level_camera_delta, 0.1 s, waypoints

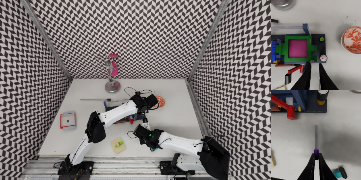R 62 830 286, -8 89 45, 99 1 17, 11. L 18 763 447, -9 87 49, 99 0 17, 19. Camera 880, -1 77 63, 100 1 0

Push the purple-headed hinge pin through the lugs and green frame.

R501501499499500500489 L490500505501500501493
